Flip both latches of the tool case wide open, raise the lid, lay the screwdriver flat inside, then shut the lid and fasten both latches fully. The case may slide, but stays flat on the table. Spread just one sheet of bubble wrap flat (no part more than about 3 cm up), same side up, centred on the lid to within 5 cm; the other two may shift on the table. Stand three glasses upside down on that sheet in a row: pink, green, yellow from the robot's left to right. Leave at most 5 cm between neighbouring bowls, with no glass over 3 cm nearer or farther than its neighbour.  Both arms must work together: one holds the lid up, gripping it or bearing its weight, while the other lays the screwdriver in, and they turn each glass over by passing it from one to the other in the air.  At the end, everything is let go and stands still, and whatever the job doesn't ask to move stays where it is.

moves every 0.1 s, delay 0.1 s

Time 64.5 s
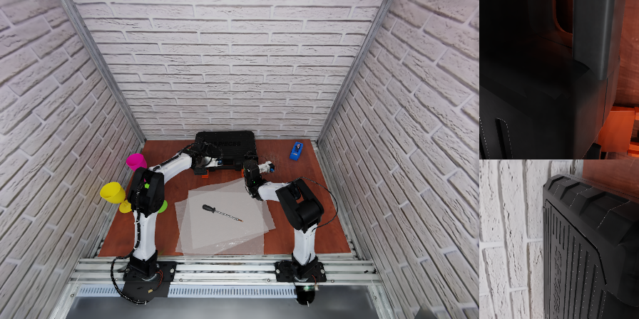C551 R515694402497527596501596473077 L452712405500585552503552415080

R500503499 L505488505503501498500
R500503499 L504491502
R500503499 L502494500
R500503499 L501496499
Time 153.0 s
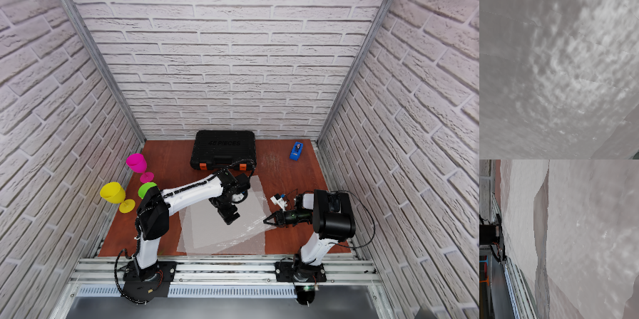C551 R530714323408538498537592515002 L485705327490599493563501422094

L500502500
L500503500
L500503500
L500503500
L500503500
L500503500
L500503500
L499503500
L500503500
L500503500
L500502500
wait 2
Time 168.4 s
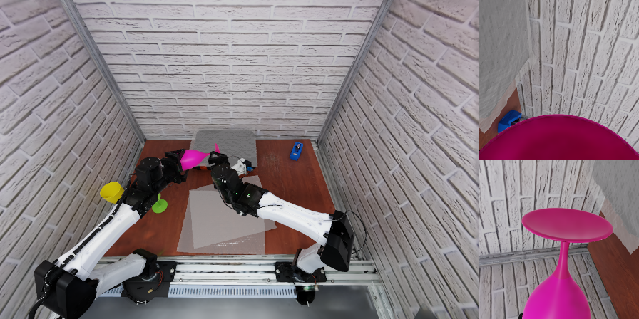C551 R477646357461526589509597476084 L448653367536527589494405531079

L505488498505502496500
L503490498504501497500
L502494499503501498500
L502498499
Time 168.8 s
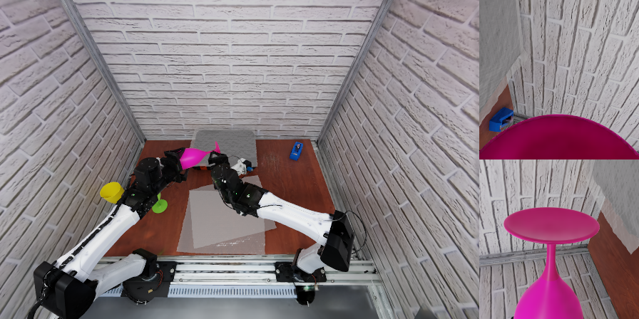C551 R477646357461526589509597476084 L448651367537522590491404528079

hold
hold
hold
hold
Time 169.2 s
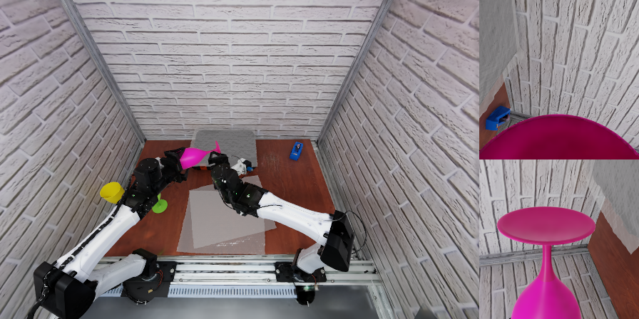C551 R477646357461526589509597476084 L449650367538521590491404526079

R498501505499498500475
R495501509498497501475
R493501520498496503486
R492502528497495504500
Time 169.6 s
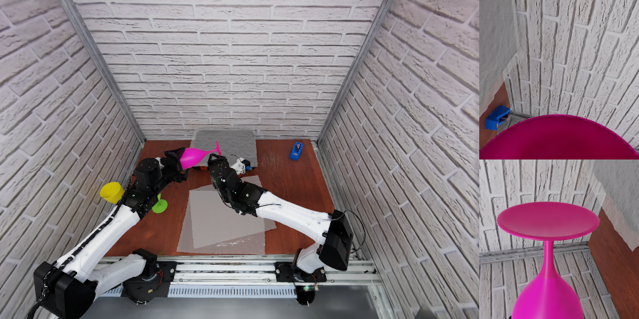C551 R476646358460526588509596475061 L449650367538521590491404527079

R491505534498496503500
R486505534499497503500
R483504531500497503500
R484503530501497503500
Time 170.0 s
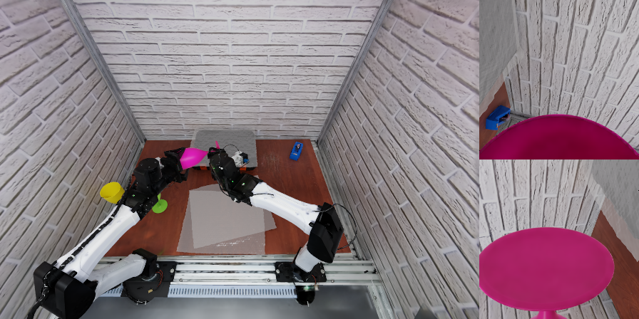C551 R473649369459529587508596472060 L449650367538521590491404527079

R489498523502498503500
R494493518503499503500
R497491511503499503500
R499491507503499502500
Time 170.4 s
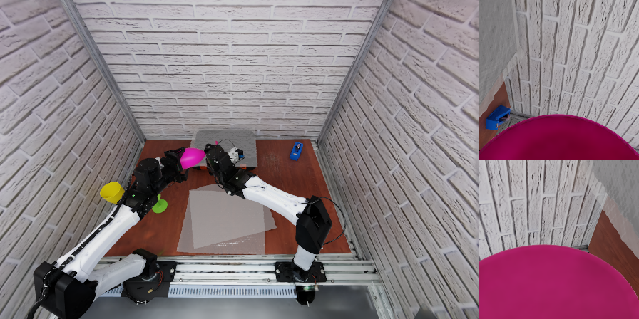C551 R469650375458529586507596472060 L449650367538521590491404527079

R500493505502499502500
R501496505
R501496505
R501497505
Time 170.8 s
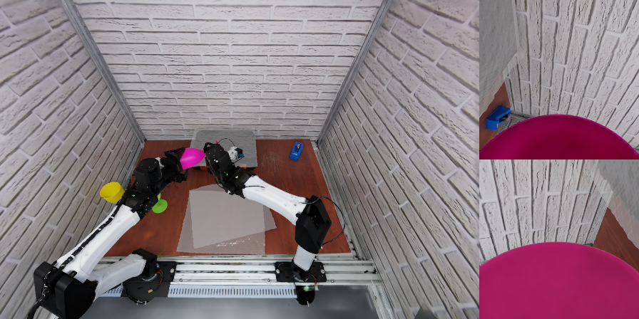C551 R469649376458527586506596473060 L449650367538521590491404527079

R501497504
R500498502
hold
hold
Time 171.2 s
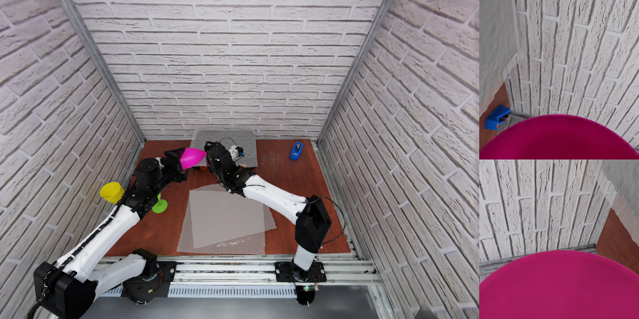C551 R469648377457526586505596473060 L449650367538521590491404527079

hold
R500501500500500499460
R500501500500500499460
R500501500500500500460
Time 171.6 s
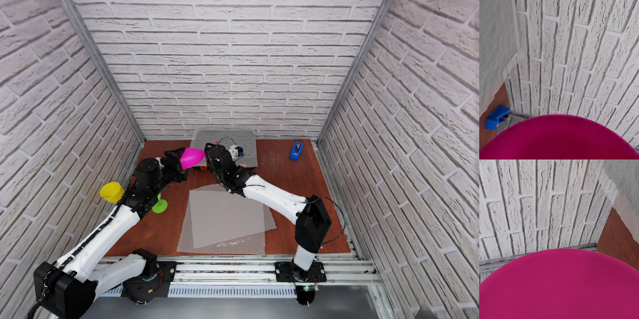C551 R469649377457526586506596474032 L449650367538521590490404526079

R501498500501500501478 L500503500
R501496500501501501488 L501504500
R501496500501501501488 L501504500
R501496500501501501488 L501504500
R501496500 L501504500
R501496500 L501504500
R501496500 L501504500
R501496500 L501504500
R502496501 L501504500
R502496501 L501504500
R502496501 L501504500
R501496500 L501504500
R501497500 L501504500
R501497501 L501503500
R502497501 L500503500
R502497501 L501503500
R501497500 L501503500
R501497500 L500503500
R501497500 L500503500
R501497500 L500503499
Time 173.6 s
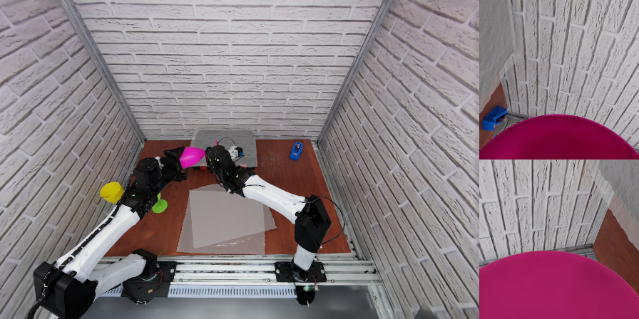C551 R469649377457527586507596473013 L449649367538520590490404525079

R501497500 L500503499
R500497500 L500502500
R500497500 L500502500
R500497500 L500502500
R501497500 L500502500
R501497500 L500502500
R500497500 L500502500
R500497500 L500502500
R500497500 L500502500
R500497500 L500502500499500501515
R500498500 L500502500499500501515
R499498500 L500500500500500500510
R498498499 L499495501
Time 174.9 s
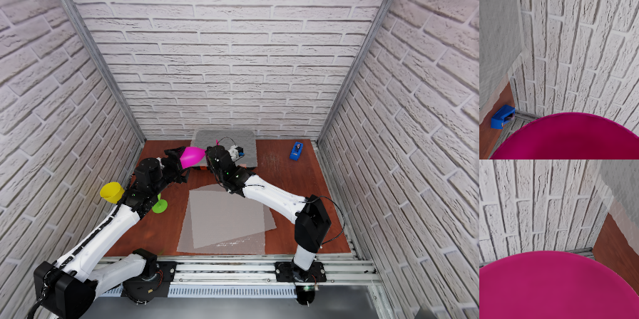C551 R470649377458527587508596474013 L449652366538523589492404528094

R498498499 L499495501
R498498499 L499495501
R498498499 L498495501
R498498499 L497495501
R498499499 L486495504502495499500
R498499499 L476496507501492499500
R498500499 L461497511501487500500
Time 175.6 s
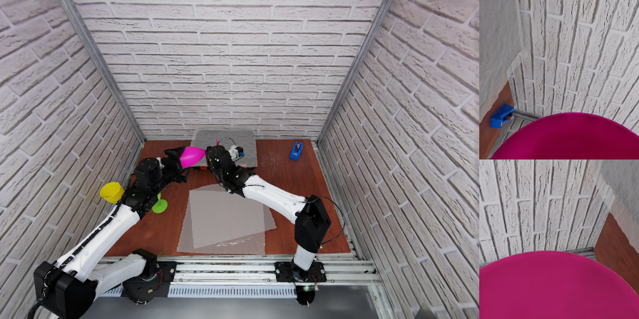C551 R469649377458526587507596474013 L449651367539523589492404528094

R498501499500498500490 L446498515501482502500
R496505503502497494490 L443502509501483511500
R494509507503495488490 L447505502501486520500
R487514522509491476490 L453507489500493534500
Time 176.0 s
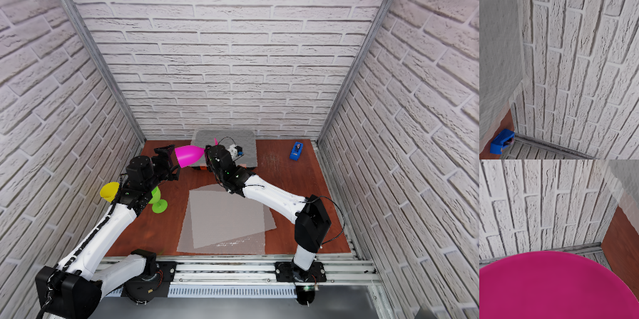C551 R468646377456523587504597477013 L435654370527527592494405530094

R479523535515487463490 L457504480501499544500
R472535548519485453490 L457503471500504552500
R469548552521484447490 L458503467498507556500
R471551552523484444490 L460505463495511558500
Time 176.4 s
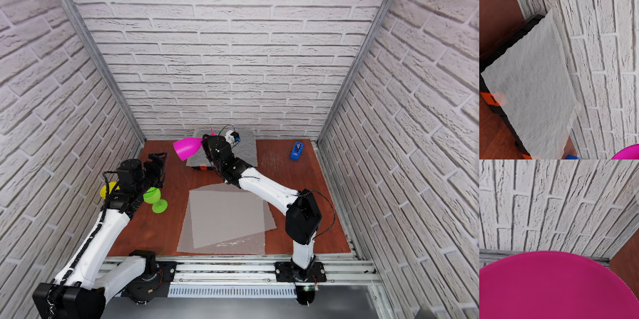C551 R464642389454514587524597497012 L423660363515541590531412535094

R474548550524483445490 L462504461492513558500
R479545549526484446490 L463504457491516557500
R481545548527485447490 L465504454489518556500
R485549546527486448490 L468510451488520553500
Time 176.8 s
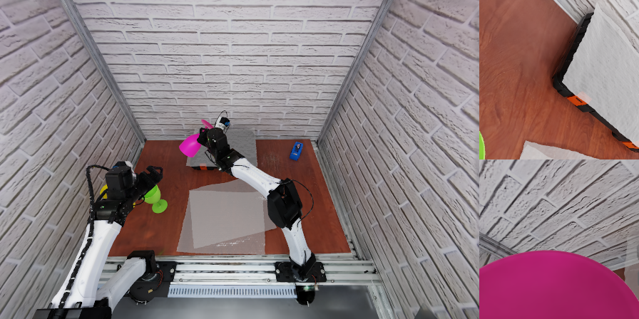C551 R459647406450510586560576526012 L413666350504556583576444534094

R486553545526487449490 L472514451487521550500
R489554540523489453490 L476519460489517540500
R492553536521490457490 L481524469491513532500
R494551528517492462490 L485521483495507521500
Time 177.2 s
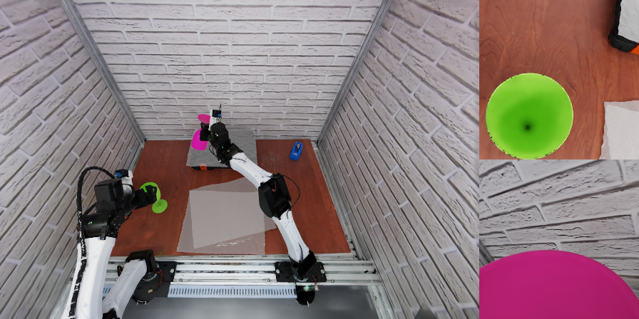C551 R457651420446504584579538549012 L407671335496566575597484520094

R495548524515493466490 L488512494498502513500
R494543517510494473490 L489499501502498508500
R494540513505496479490 L490492504505497506500
R493540508500497484490 L490491505505496504500
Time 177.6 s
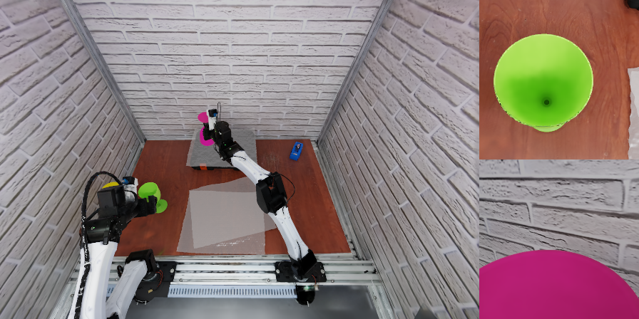C551 R458654427444500583582510556012 L406678331494571570599496513094

R493540506497497487490 L490491505506496504500
R493543505495498488490 L491491505506496504500
R493546505494498489490 L491491505506496504500
R494548506494498489490 L491491506506496503500
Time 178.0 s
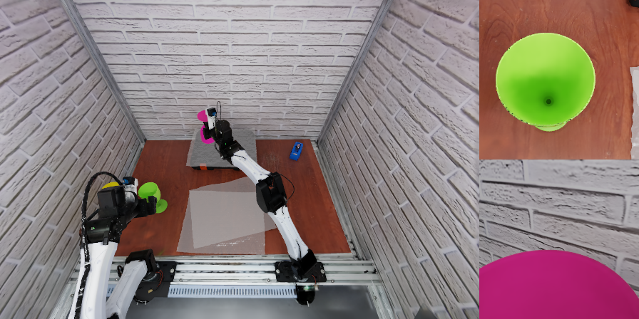C551 R458652428443498582582505557012 L405678331493571570599497513094

R493548506493498489490 L493492506505497502500
R495545505493499490490 L496494505504498501500
R497534503494499492490 L498496503
R500517500496500495490 L500498501
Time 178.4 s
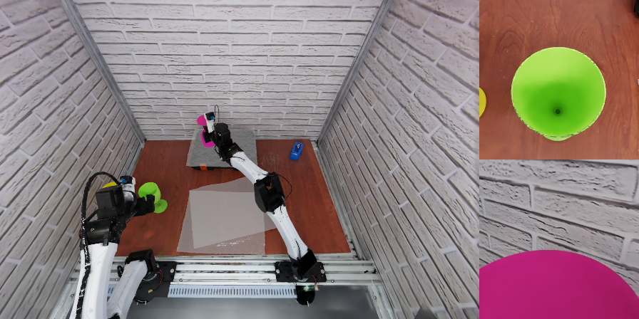C551 R456661429442504581581501558012 L403676332489568572599499516094

R501503499
hold
R501497499
R501496499
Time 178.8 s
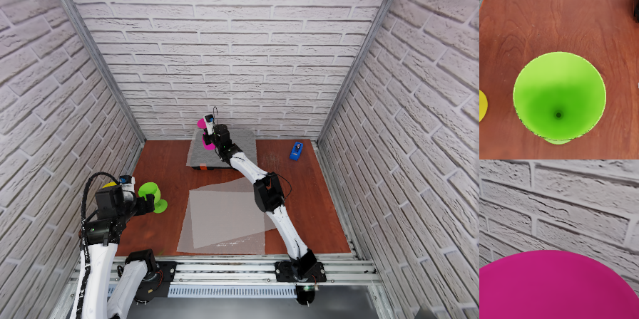C551 R456665429442509581581499558012 L403675332489567573599499516094

R501495499
R501495500
R501496500
R501495500
R500495499
R500496499
R500496499
R500496499
R500496499
R500496499
R500496499
R500496499
R500498499 L499504505
R500500500501500501490 L498506510
R500505500 L497514519501500500500
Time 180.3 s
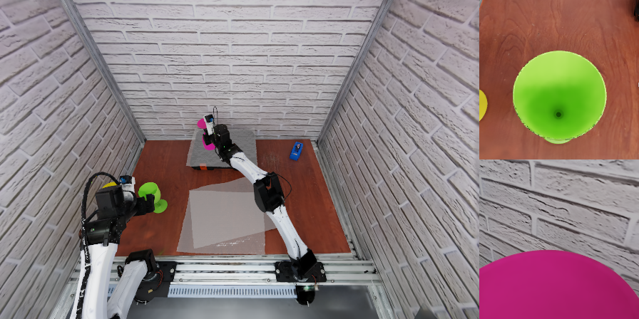C551 R456665429442509581581499558012 L403676332489568573599499516094

R500511500 L496519528
R500516500 L495523534503500501500
R501516500 L494520538504500501500
R500512500 L494517539506500501500
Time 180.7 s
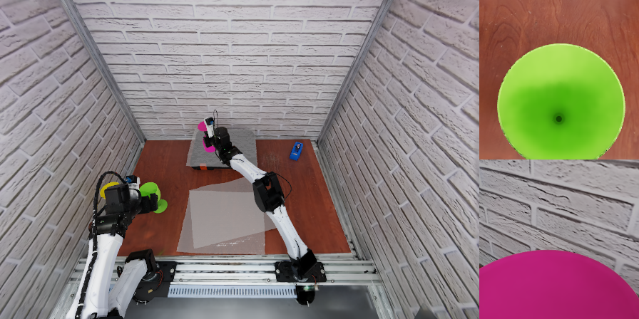C551 R456670429442510581581499558012 L402686338489571569599499517094

R500510500502500502490 L494514539507500502500
R500507500502500502490 L495510534507500502500
R500508500 L496506530507500502500
R500508500 L498497521507500502500
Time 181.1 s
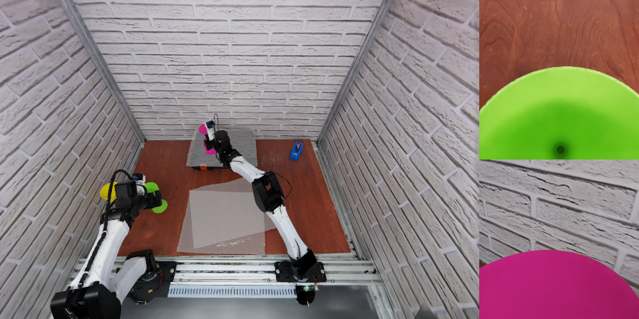C551 R456674429442510581581499558012 L401695345490573568599498517094

R500507500 L499494514506500502500
R500506500 L499493509505500502500
R499506500 L499495507503500501500
R500506500 L500496505
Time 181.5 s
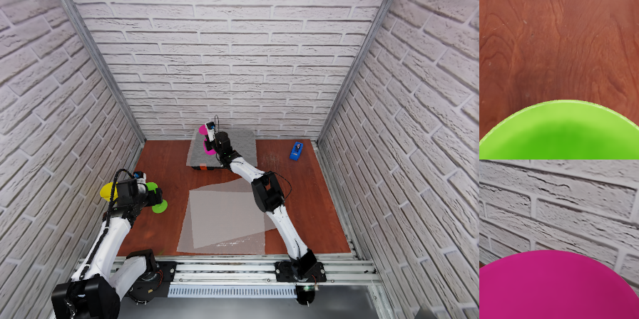C551 R456675429442508581581499558012 L400695349489570571599499517094

R500506500 L500497505
R500506501 L500497504
R500506500 L500497503
R500506500 L500498502
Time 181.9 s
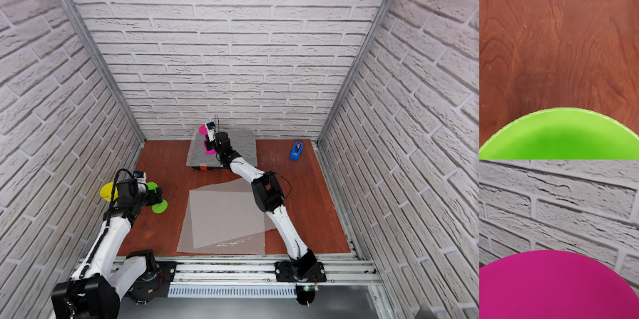C551 R456675429442507581581499558012 L400695350489569571599499517094

R499506500 L500498501
R500506500
R500506501
R500506501
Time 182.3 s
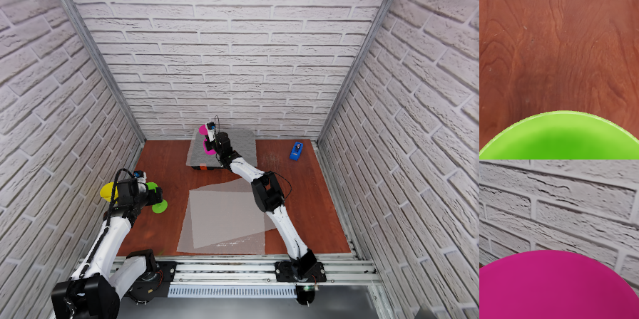C551 R456675429442507581581500558012 L400695351489569572599499517094

R499506500
R499505500
R500505501
R500505501
R500505500
R500505500
R499505500
R500505500
R500505500
R500505501
R500504500
R500504500
R499505500
R500504500
R500504500
R500504501499500499540 L500500500500500500481
R500504500499500499540 L500500500500500500481
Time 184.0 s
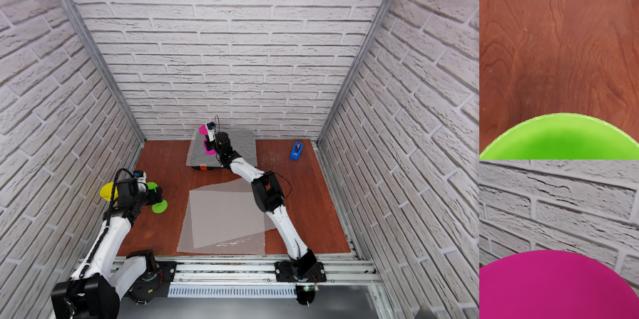C551 R456675429442507581581500558017 L400695351489569572599499517090

R500503500499500500538 L500500500500500500490
R499500501501500500510 L500500500500500500495
R500499501501500501505 L500500500500500500495
L500500500500500500495
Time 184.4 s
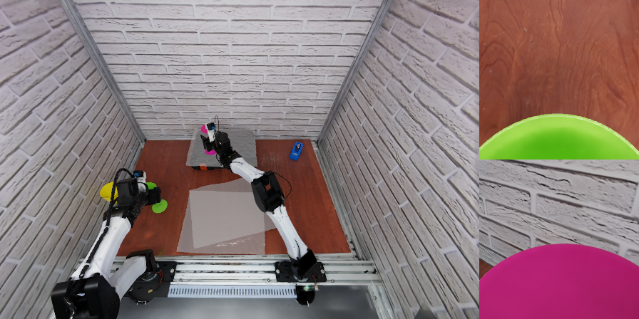C551 R457676429442509581581500558059 L400694351489569572599499517081

L500500500500500500505
R499498500
R499497500
R500497500
R500497501
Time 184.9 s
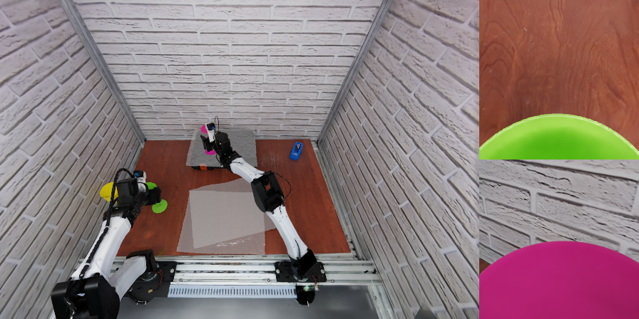C551 R456677429442509581581500558059 L400694351489569572599499517081

R500497500
hold
hold
hold
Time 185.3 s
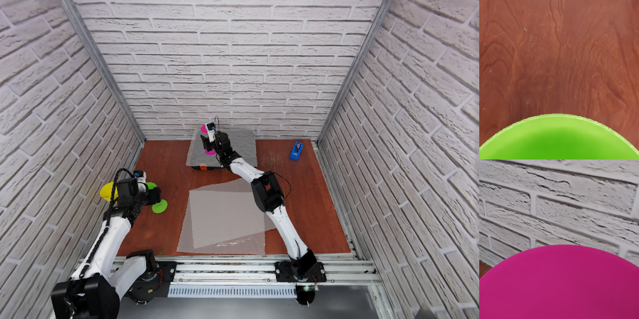C551 R456676429442508581581500558059 L400694351489569572599499517081

hold
R503492496502500501526 L500497499
R505484493503500502526 L500494498499500500500
R513481481503500502514 L500483497
R520468470505500503500 L500473498
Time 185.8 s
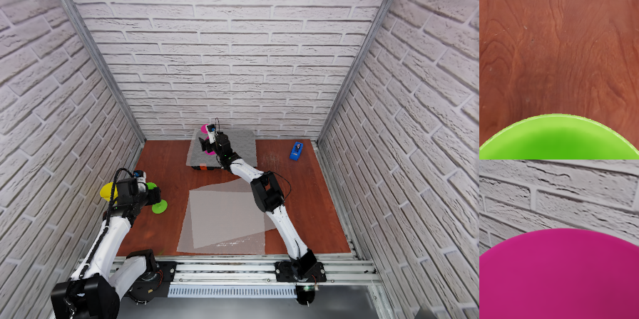C551 R457681428442509581581500558084 L400694350489569571599499517081

R527454460507500505500 L501465501501499499500
R529441458510500507500 L502464501501498497500
R527437457506501511500 L508470505504495491500
R524443457501502513500 L513477510506492485500
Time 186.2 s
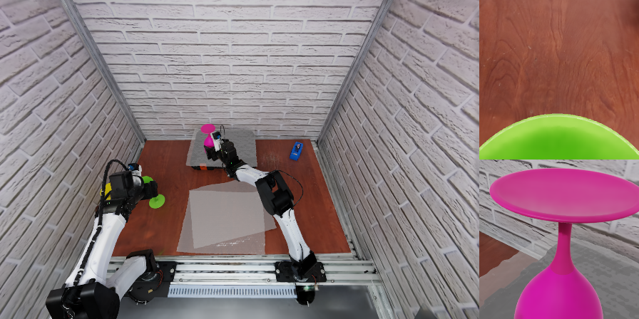C551 R465682417442513581581500558084 L400681352488567573598497518081

R519441454492505520500 L523484515509490476500
R514439449485507526500 L528483520512487470500
R509438440478510533500 L533477524515486465500
R509443434472512538500 L535471527517486462500
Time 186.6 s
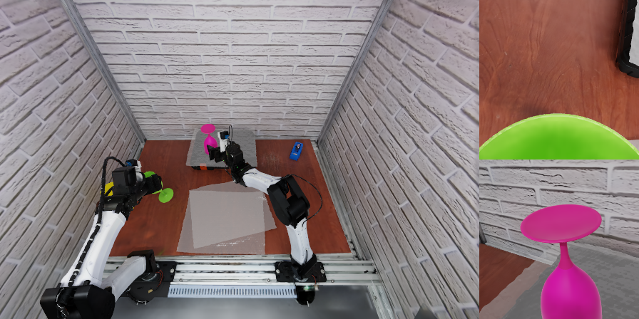C551 R471668403444510582582520553084 L407677355496564577594476525081

R511458436467514541500 L536468526517486459500
R513473441464516542500 L538465525516488458500
R513488448463518542500 L540464522515489456500
R513496451463519541500 L541464520513491456500
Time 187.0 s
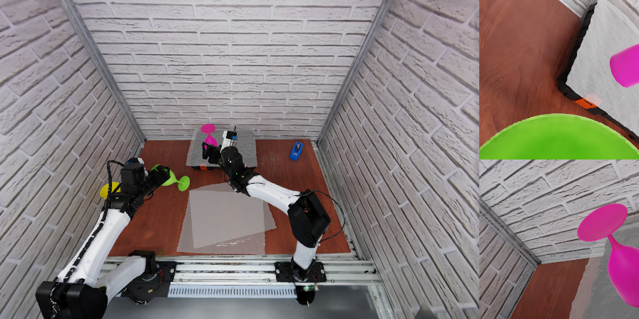C551 R471651383447511584568565534084 L419672361507554584575442532081

R515497453465520540500 L541463516512492455500
R518493454468521540500 L541463514510494455500
R522490457473520536500 L540463511509495456500
R524489460477518532500 L539465509507497457500
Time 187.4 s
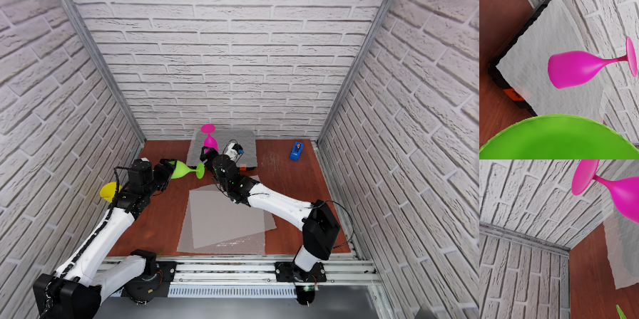C551 R471649369454521586538592498084 L432665364520543588543415531081

R524491468483515524500 L535467506505499462500
R523495474487512517500 L531469504504500465500
R519499483492508509500 L527472503504500470500
R515501488495505503500 L525473502504501473500
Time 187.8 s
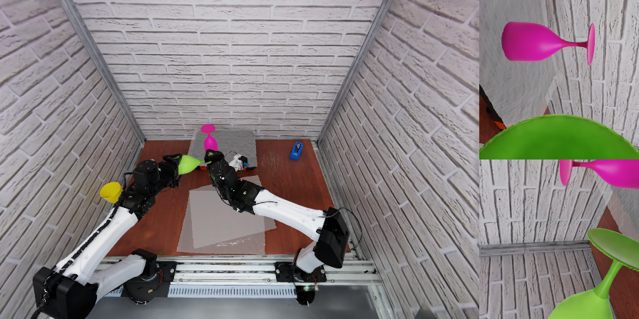C551 R474646360458524588512597479084 L442659365531533589511405531081

R512501492497503500500 L520477501504501480500
R511498492 L514481502504501486500
R510497492 L509485502504501491500
R510496492 L506487503504501494500
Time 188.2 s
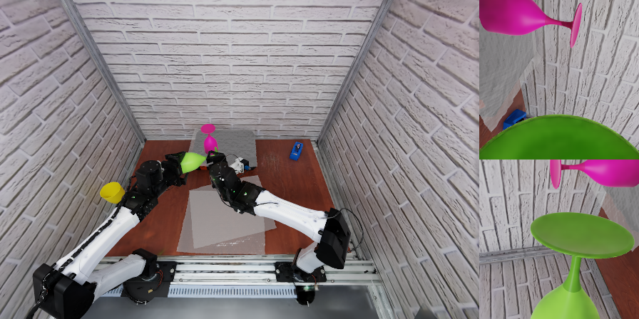C551 R475647359460526588508596475084 L448655365536527589495405531081

R508496494 L505487502505501496500
R506497497 L504488502505501497500
R502501499 L504488502505501497500
R500503500 L504488502505501497500
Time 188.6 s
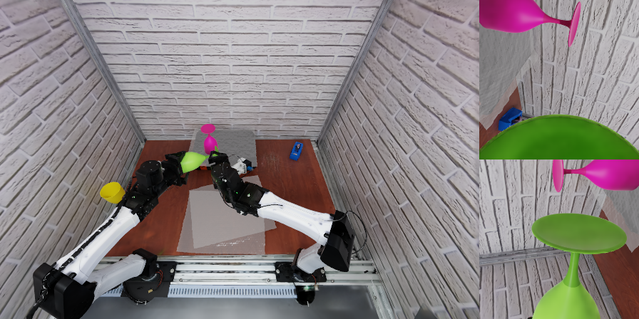C551 R477645358461526588508597475084 L448655365537526589493405531081

R499502500 L504491501504501498500
L502494501503501498500
L501497501
hold
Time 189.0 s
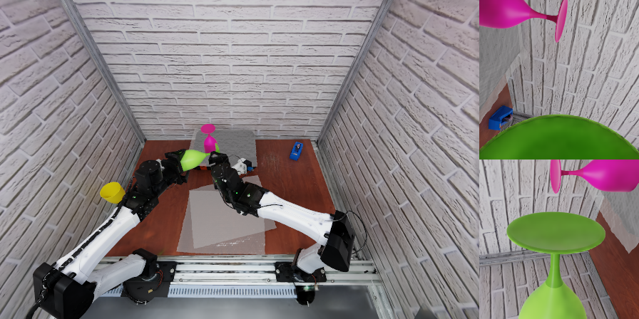C551 R478646357461527588509596475084 L449652366538521590491404527081

L500503500
L499504500
L499504500
L499504500
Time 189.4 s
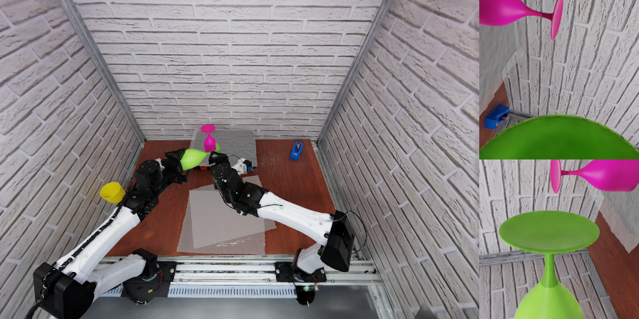C551 R478646357461527588509596475084 L449651366538520590490404526081

L499504500
L499504500
L499504500
L500504500
L500504499
L500504499
L499503500
hold
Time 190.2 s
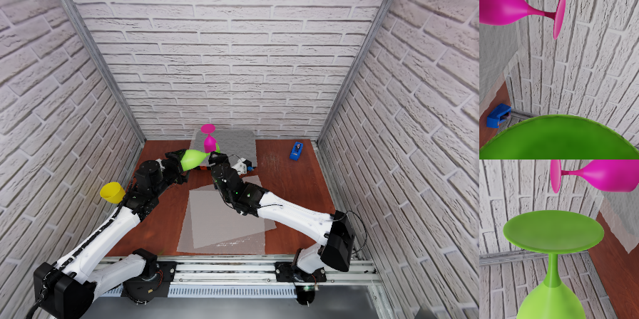C551 R478646357461527588510596475084 L449652366539521590490404526081

hold
hold
R497501504500499501475
R494502508499497503475
R491504518498496504486
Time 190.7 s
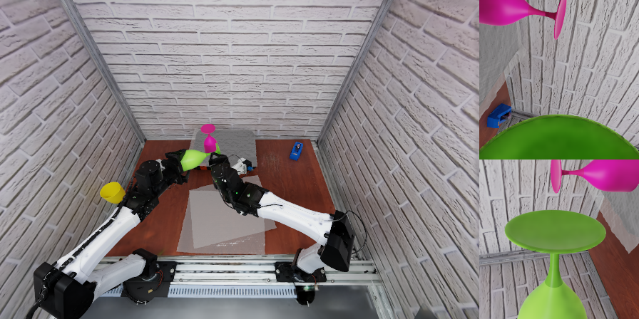C551 R477646357461526588509596475067 L449652366539521590490404526081

R489505526498496505500
R488504533499498504500
R485500533500498505500
R484495531501498505500
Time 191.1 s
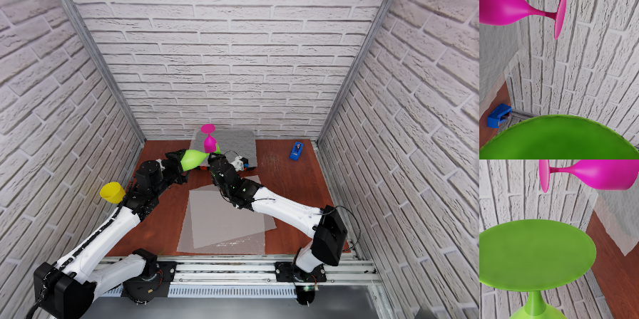C551 R474651365459529586510596472060 L449652366539521590490404526081

R486493530502498505500
R490490524502499504500
R494488519502499504500
R497487511502500504500
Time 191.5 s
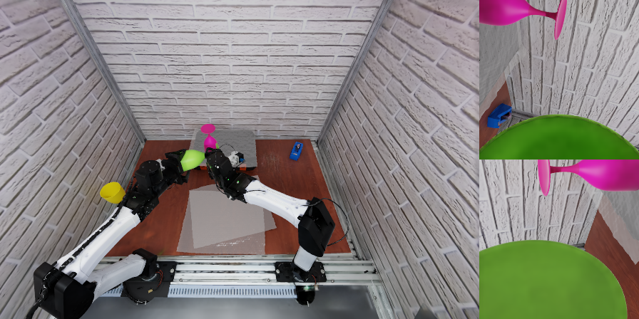C551 R470653373458529586509596472060 L449652366539521590490404527081

R499487508502500503500
R500489506502500503500
R500490506
R500492506
